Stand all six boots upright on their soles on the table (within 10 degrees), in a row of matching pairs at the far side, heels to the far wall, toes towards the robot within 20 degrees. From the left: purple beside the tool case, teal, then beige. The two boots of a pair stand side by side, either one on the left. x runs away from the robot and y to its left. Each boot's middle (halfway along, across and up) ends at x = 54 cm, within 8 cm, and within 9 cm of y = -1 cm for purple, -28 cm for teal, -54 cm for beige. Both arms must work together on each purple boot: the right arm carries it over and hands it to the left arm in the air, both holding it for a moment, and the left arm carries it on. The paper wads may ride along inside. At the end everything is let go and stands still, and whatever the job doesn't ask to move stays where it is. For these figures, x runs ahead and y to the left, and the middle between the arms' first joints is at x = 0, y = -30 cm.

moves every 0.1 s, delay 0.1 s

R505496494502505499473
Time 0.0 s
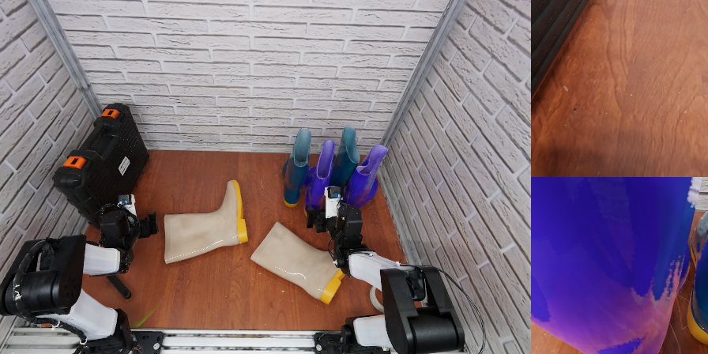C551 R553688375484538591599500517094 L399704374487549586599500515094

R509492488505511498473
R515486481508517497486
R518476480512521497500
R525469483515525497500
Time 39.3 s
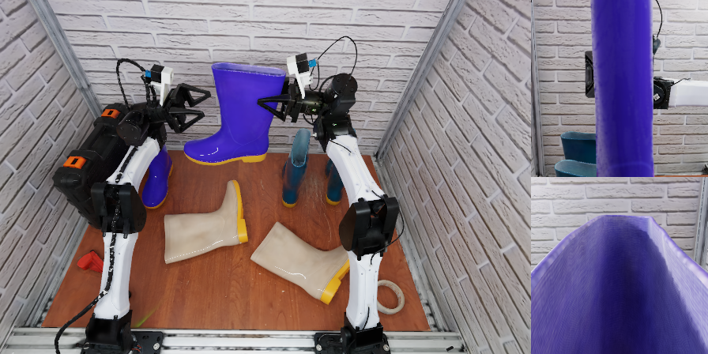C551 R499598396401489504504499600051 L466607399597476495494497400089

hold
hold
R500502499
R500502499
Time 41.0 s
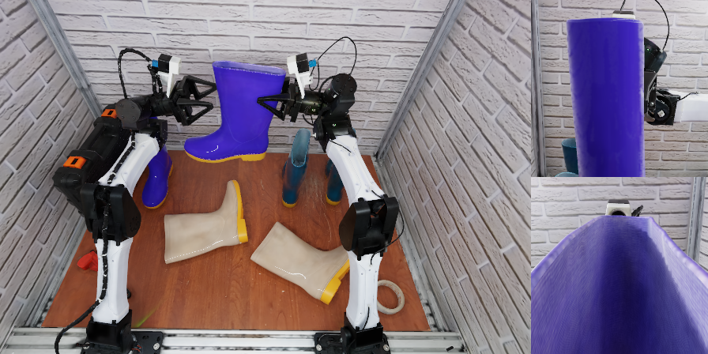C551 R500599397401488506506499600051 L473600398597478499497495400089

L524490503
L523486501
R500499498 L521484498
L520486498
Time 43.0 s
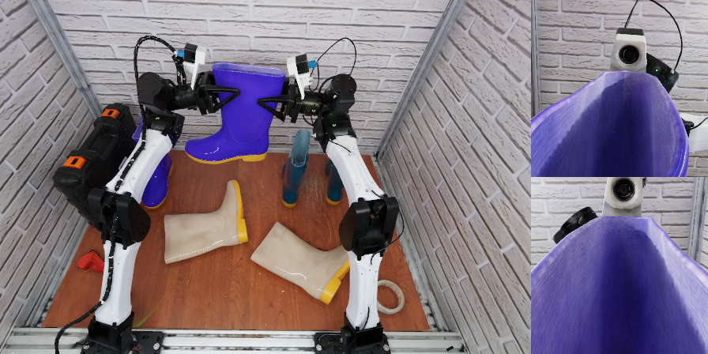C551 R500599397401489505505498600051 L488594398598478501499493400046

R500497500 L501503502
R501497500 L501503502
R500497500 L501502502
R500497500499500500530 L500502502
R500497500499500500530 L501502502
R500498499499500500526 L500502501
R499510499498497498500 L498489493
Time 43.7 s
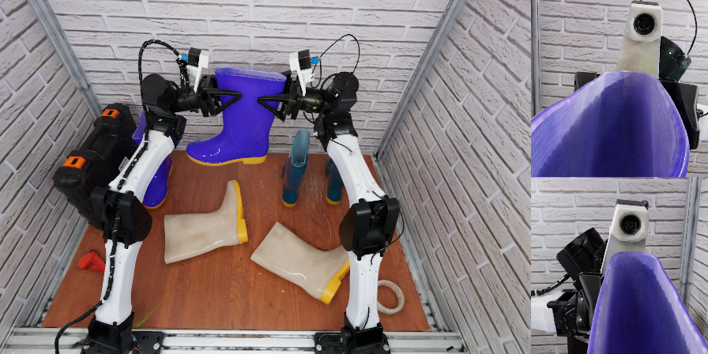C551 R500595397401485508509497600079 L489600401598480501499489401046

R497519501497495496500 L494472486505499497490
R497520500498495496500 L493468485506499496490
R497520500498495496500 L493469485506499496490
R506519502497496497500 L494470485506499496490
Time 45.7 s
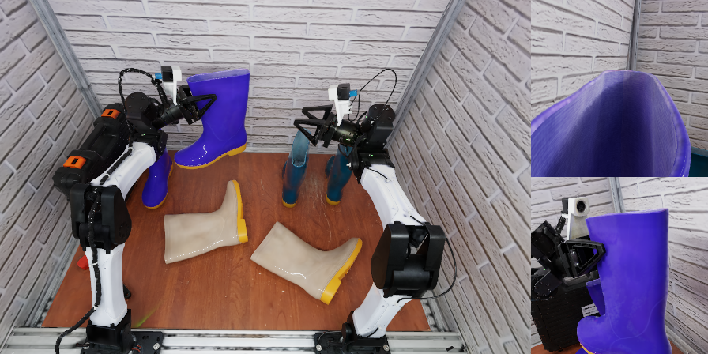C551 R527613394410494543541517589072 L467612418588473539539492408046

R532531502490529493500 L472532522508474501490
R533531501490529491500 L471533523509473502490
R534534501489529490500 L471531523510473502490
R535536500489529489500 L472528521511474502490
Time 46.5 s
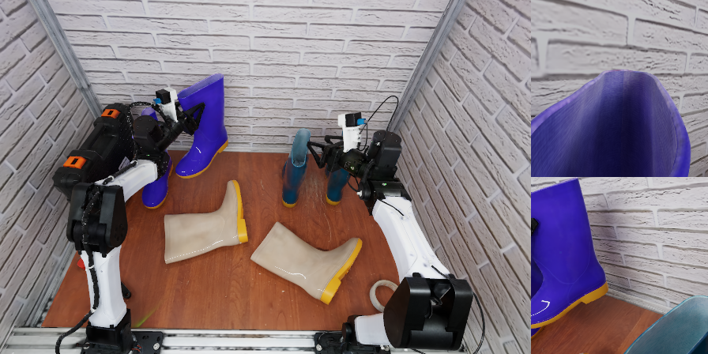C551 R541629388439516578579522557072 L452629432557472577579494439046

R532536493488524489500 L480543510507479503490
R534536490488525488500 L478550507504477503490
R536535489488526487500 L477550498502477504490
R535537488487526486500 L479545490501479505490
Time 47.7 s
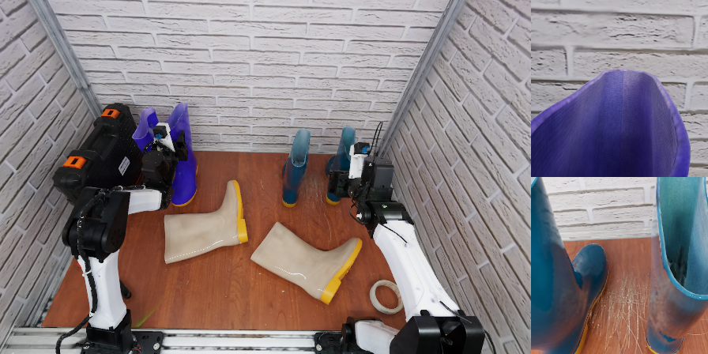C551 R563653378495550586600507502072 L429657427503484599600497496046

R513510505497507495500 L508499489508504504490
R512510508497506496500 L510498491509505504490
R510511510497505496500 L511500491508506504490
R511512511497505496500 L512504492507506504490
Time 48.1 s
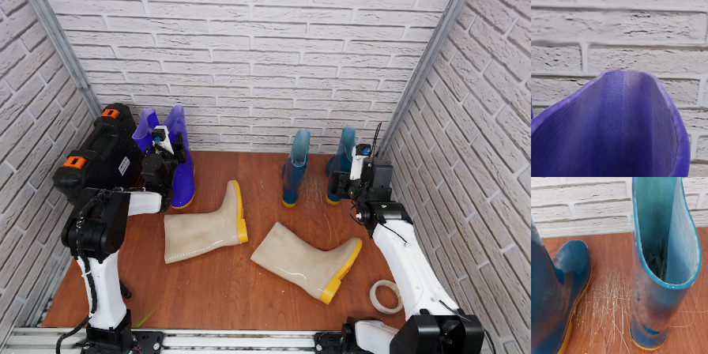C551 R566654378500552585600504497072 L427658426499483599600497501046

R511509511498505496500 L512509493506506505490
R511506512499505496500 L512512494505506505490
R510503511499504497500 L513512494505506505490
R508500510500504497500 L514512495504507505490
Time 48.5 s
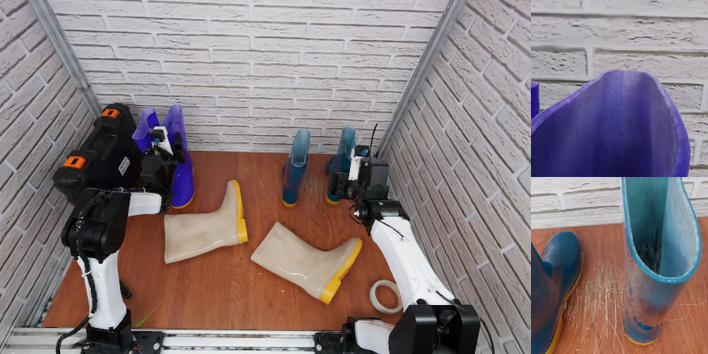C551 R567658379503556583600503495072 L427657425497481598600497502046

R507497509501503497500 L514513496504507505490
R507495508502503497500 L515513496504508505490
R506495508502503498500 L515513496504508505490
R505495508502502498500 L515514496503508505490
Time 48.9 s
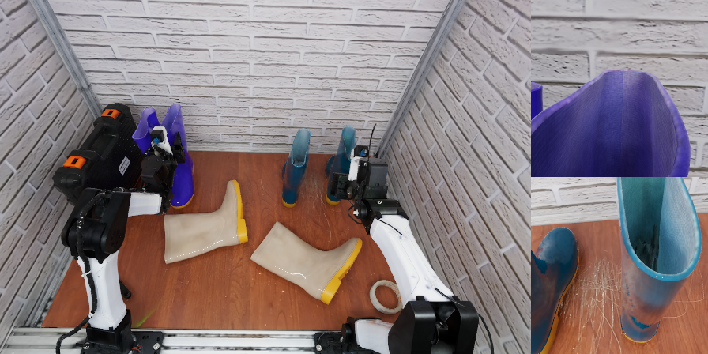C551 R568659379504556582600502494072 L426657425497480598600497503046

R504495508502502498500 L514512497503508504490
R503495506 L513506497503507503490
R502496504 L510497498504506502490
R501497502 L507497498503504501490
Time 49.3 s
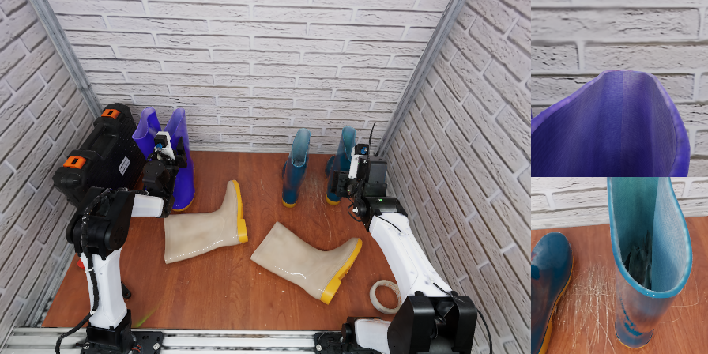C551 R569658381507556583600500492072 L429661424502479598600501499046

L504497499
L501497499
L499497500
L498497500
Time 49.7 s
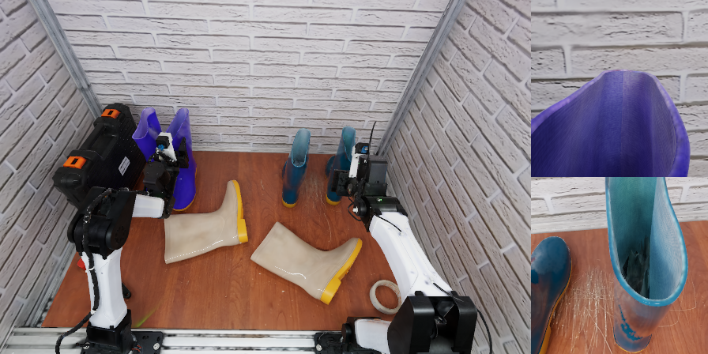C551 R569658382507555583600500492072 L431660424505478597600502495046

L498499500
L498499500
L498499500
R503501511 L498506500499499498490
R507502523 L497513500499499497490
R509504531 L497513500499499497490
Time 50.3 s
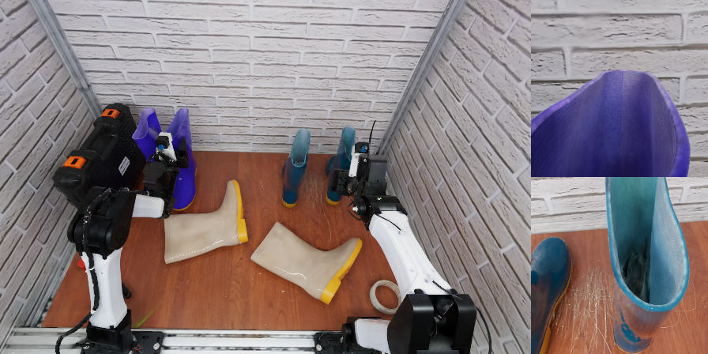C551 R569658383507555583600500491072 L431660424505477597600501495046

R510505532499499500500 L498511500498499497490
R507504529 L498508501497499498528
R505502527 L498508501497499498528
R504502523 L499509501497499498525
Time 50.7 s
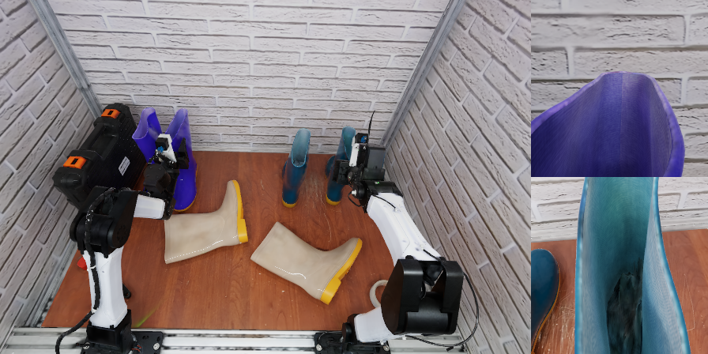C551 R573660394508556582600499491072 L430659423504473596600500495060

R504503520 L499520505491500499500
R503502512 L499527492488501501500
R502501506 L499529478487502503500
R500500501501499501460 L498521466486506506500
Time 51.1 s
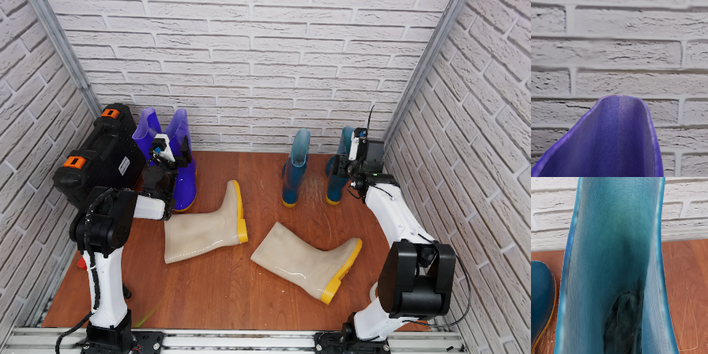C551 R574661400508556582600499491072 L430658420504471595600498495073

R500499501501499501460 L497504462488509508500
R500500500501500501460 L500496468490511508500
R500500500500500501463 L500498470487514510500
R500501500500500501463 L503508470482518513500
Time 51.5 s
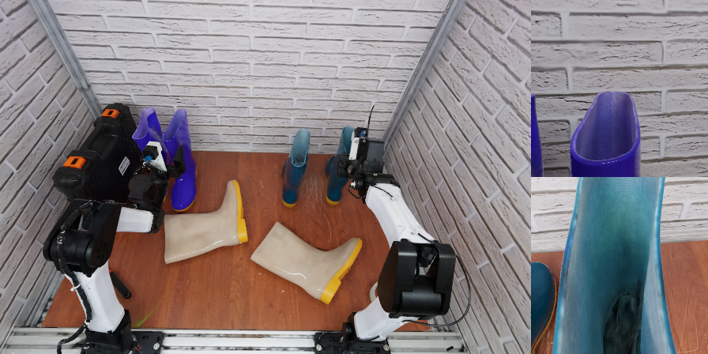C551 R574661400508556583600499491038 L429652407512473595599501488073

R500501500500500501463 L506522480480515512500
L509523478480517512500
L513528476477520513500
R505486500501500503490 L514531471475521513517
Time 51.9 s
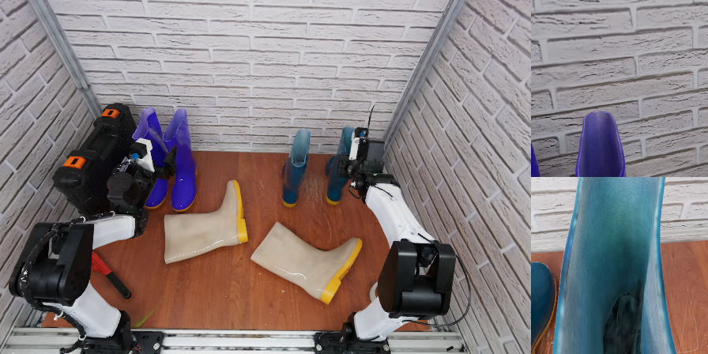C551 R574661400508556583600499491038 L429645399528478594596510474073

R510472500501501505490 L514525468477521513517
R510469501501502506490 L515530475479518510508
R513459498502503508490 L515536479478517509500
R515450496505504510490 L514536480478515508500
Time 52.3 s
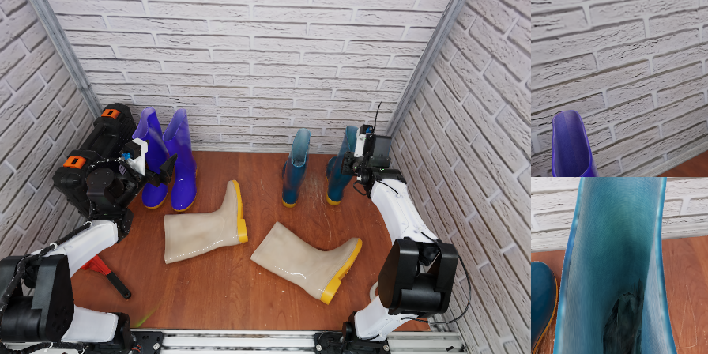C551 R577659400505559581600503491038 L432640389545488589589518457090

R520441495507505511490 L513528477480515507500
R513447498508504508490 L509521482484511505500
R512442498511503509490 L509515482486511505500
R510435498513503510490 L510516481486512505500
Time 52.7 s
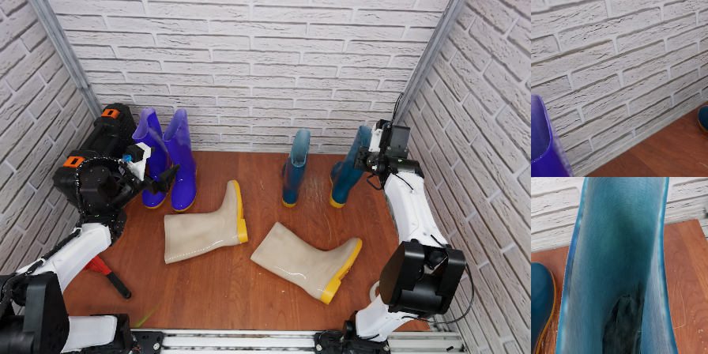C551 R583653396505564577598512484037 L435642383556499583582518445090

R512426496515503513490 L511514477485513506500
R509429499516502510490 L508514480487511505500
R508428496517502510490 L509513479487511505500
R506429492516502511490 L510515477486512505500
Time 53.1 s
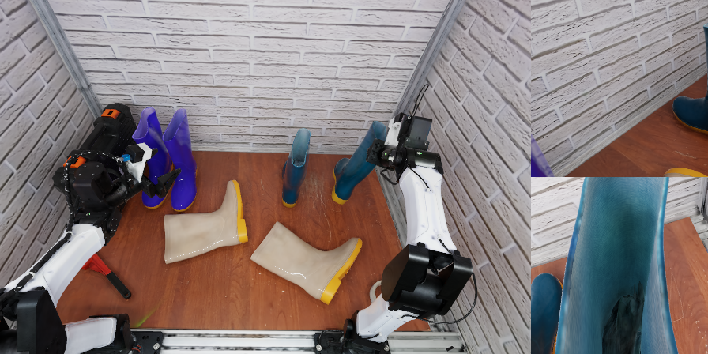C551 R589644394502563577595523479037 L438640378564505577575520437090

R506427487515502514490 L511514474486513505500
R502434490515500511490 L508513478487511504500
R499434488516500511490 L508513476487511503500
R497435485516500512490 L509513475487511503500
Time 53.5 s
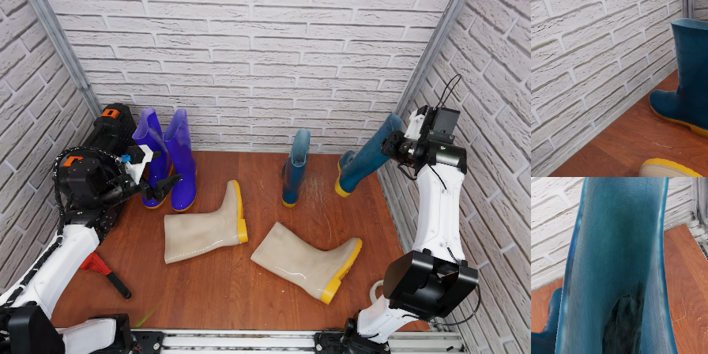C551 R594633389500561579590534474037 L441638373571510570567521429090

R496430479516500514490 L511512471487512504500
R494434483516499511490 L509511475488510503500
R490432481517498511490 L509510474488511503500
R486432477517497512490 L510512472487512503500
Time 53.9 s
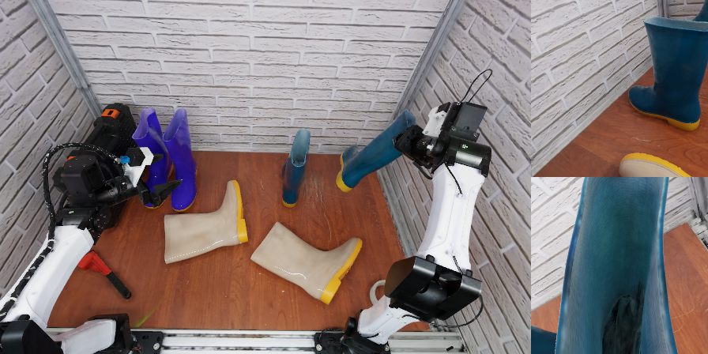C551 R597624384498558581584545470037 L443636367576514564560521423090

R485429471517497515490 L512511469487513503500
R483436476516497512490 L509511473488511502500
R478435474517496512490 L510511471488511501500
R473436472517495513490 L510511469487512501500
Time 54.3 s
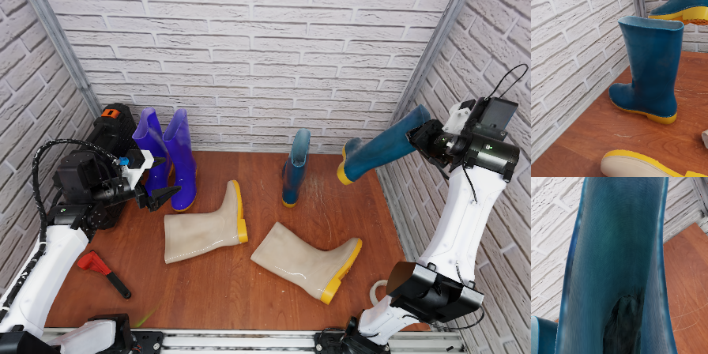C551 R598614377495554584577555469037 L446634362580518556553521418090

R470433465517494515490 L512510465487513502500
R471438471517494511490 L509509471488511501500
R471445478516493507490 L507511476489508500500
R465446475516492507490 L509512474488509500500
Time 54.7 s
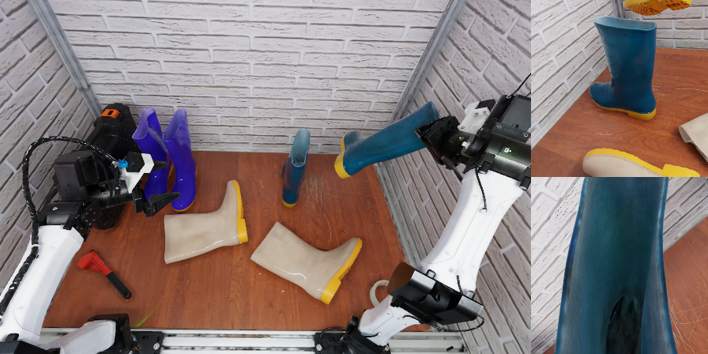C551 R597607372491550586570565470037 L447633356584522550546520414090

R461442469516492510490 L510510470487511500500
R464445472516492508490 L509508472489510500500
R459439467518492509490 L509506469489511500500
R462445471517491507490 L508510473488509499500
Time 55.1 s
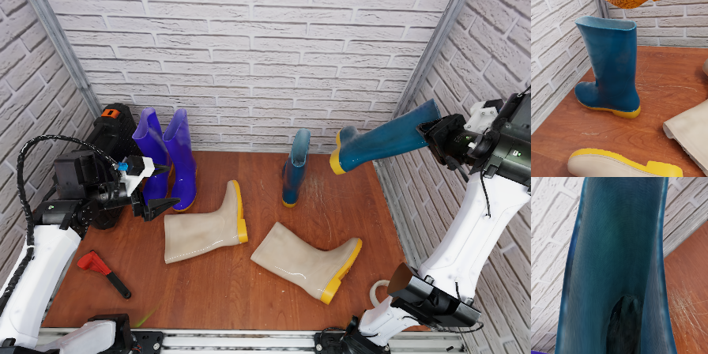C551 R594602367487547587565571471037 L449633352586524544540520411090

R455445468517490508490 L510508469488510499500
R448445467517488508490 L510506466488511499500
R453451471515488506490 L509506470488510499500
R449449469516487507490 L509504467488511499500
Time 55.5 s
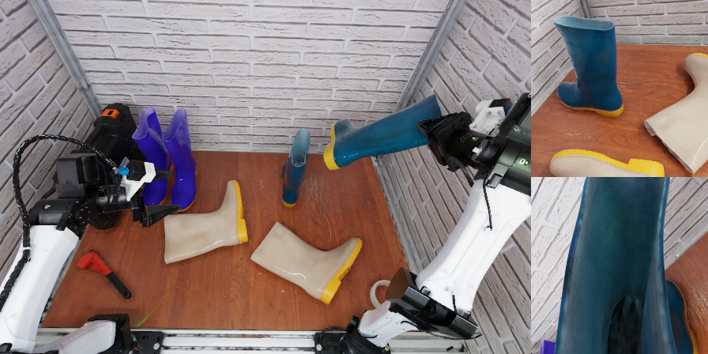C551 R589595362483542589560576476037 L451632347589526538534518408090

R455454474515488505490 L507507472488509498500
R448457473514485506490 L508506468487510498500
R440457471515482505490 L509505465487511498500
R433455468516480505490 L511502460487513498500
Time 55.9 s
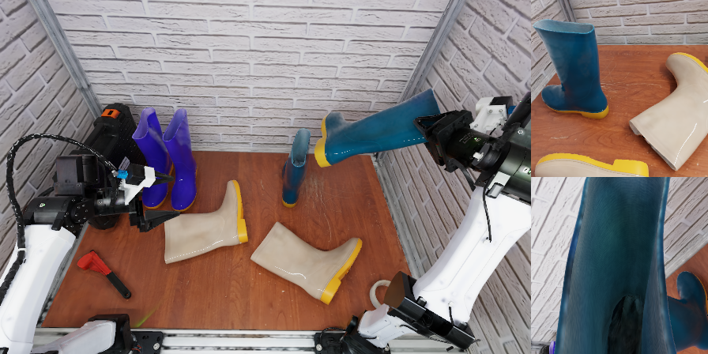C551 R582590358478537590558579481037 L452632342591528532528517406090

R443459470515482504490 L509503466488511498500
R455463474513485504490 L506506473487508497500
R456469477513484503490 L506506471486509497500
R450472479512482501490 L508503465486511497500
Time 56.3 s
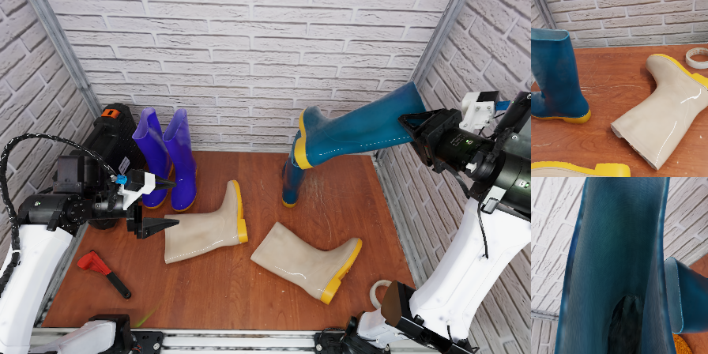C551 R570585353467532589558581492037 L454630336592529525521517404090

R442472477513479500490 L509500461486513497500
R438472473515476498490 L509499457485513497500
R441475471516476497490 L509499456484514497500
R452475475517480496490 L508500460484512497500
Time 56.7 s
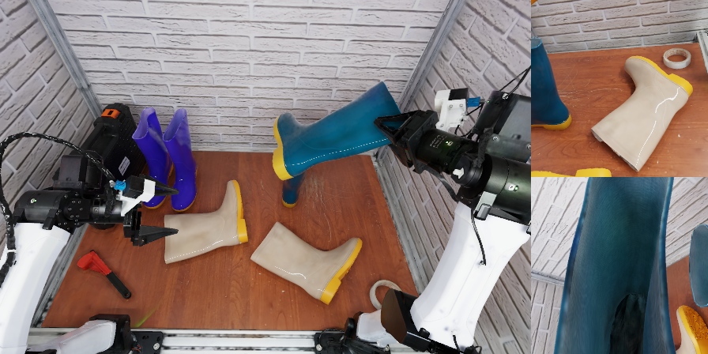C551 R556585351452531582558581503037 L456629329594531516511516402090

R454479477518478494490 L507499460484512497500
R455483479519477493490 L507498459484512497500
R465482483518481494490 L505498465484510497500
R465487481519480493490 L503499473485507497500
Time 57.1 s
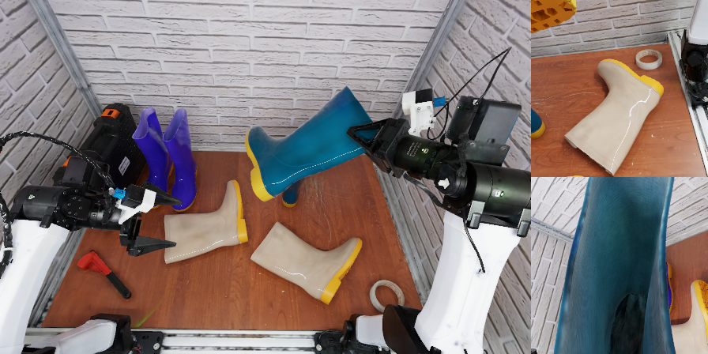C551 R543588347438532572560578517037 L458628322595532505501514401090

R463490479520478492490 L501500480485504496500
R470487480519482494490 L501499483486503496500
R468490477518479494490 L502498485486502496500
R468494476520478494490 L502499485486502496500
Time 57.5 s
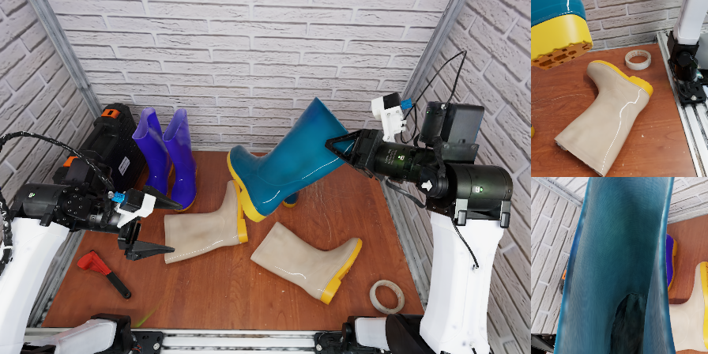C551 R535594346430536562563572529037 L459628319595532502498513401090

R466501473521474492490 L501499487487501497500
R463506470520471492490 L501500488488501498500
R466506470521471493490 L500501490490501499500
R467508468521470494490 L500502492492500500500
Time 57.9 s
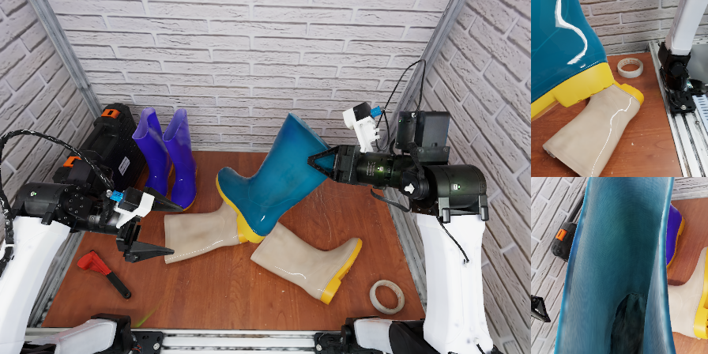C551 R527603343423542549563562546037 L459627318596529499497507400090

R469509466521469496490 L499502494495500500500
R470507465522468498490 L499501496
R471507464522467500490 L499501497
R470506462522466502490
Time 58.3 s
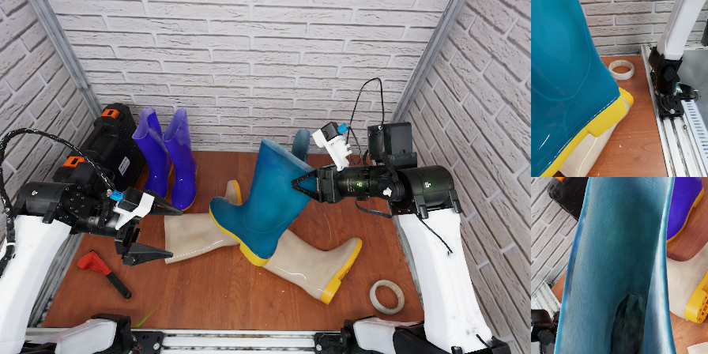C551 R520616339420549533557550565037 L459627316596529497496502400090

R470504461523466504490
R471503461523466506490
R472501462524466508490
R473500463524466510490
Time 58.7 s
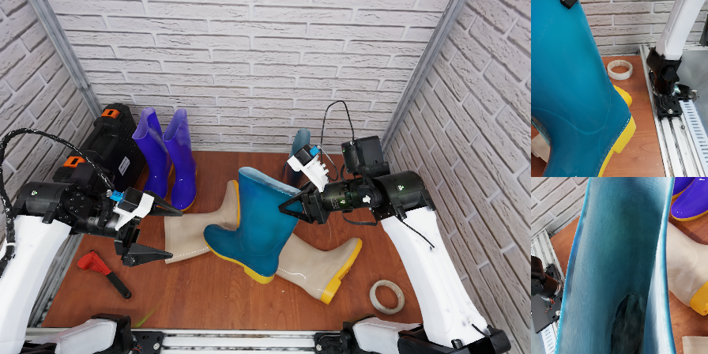C551 R513628332418554517542538582037 L459627316596529497496501400090

R473499464525467512490
R474496465524469513490
R479487469520475514490
R481482472518477515490
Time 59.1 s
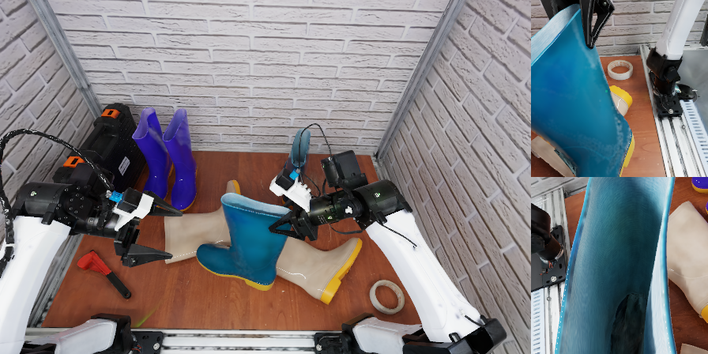C551 R507638327417556504521525595037 L459627316596529497496502400090

R482480474517479516490
R482481474516480516490
R484479474513482515490
R486477475512483515490
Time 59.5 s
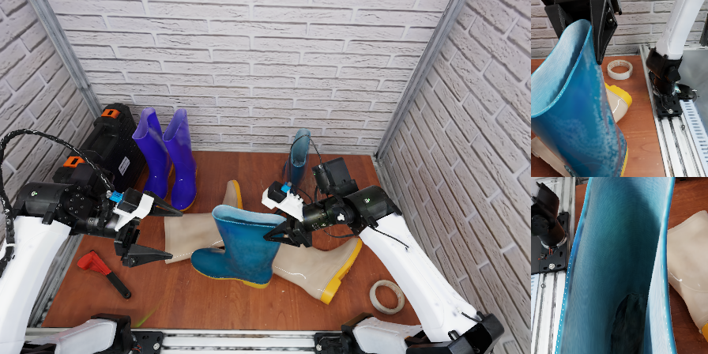C551 R504642325417555500509515598037 L459628316596529497496502400090

R487475476511484515490
R487476476511485515490
R487477476510485515490
R488477476510485515490
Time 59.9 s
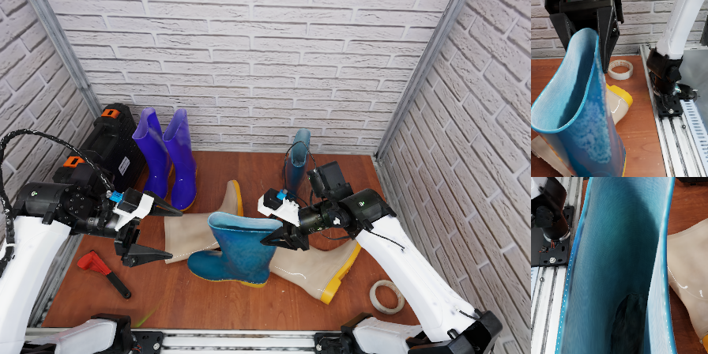C551 R502644323417555497503509600037 L459628316596529497496502400090

R489475478509486515490
R490473479508487515490
R491471480507488515490
R492470480506489515490
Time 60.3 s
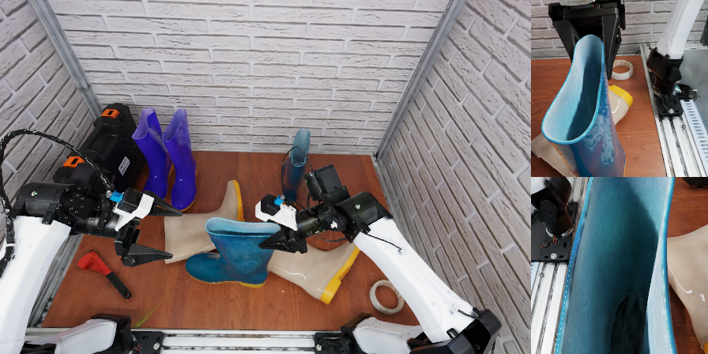C551 R501646322417555496499506600037 L459628316596529497496502400090

R492470480506489515490
R493470480505490515490
R493470479505490514490
R493472481504490514490
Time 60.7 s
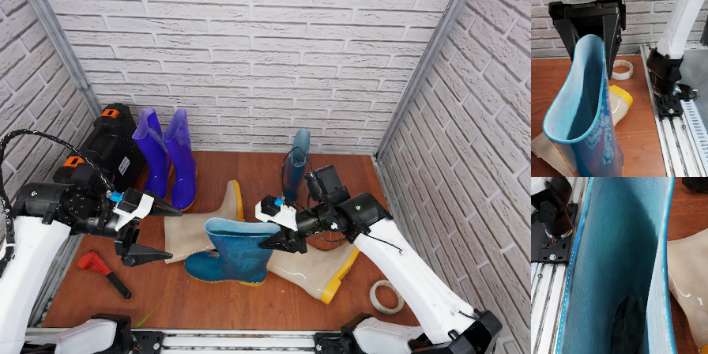C551 R501645322416554496498504600037 L459628316596529497496502400090

R493478484502491511490
R494486490500493508490
R496492494498495505490
R498495497498497503490
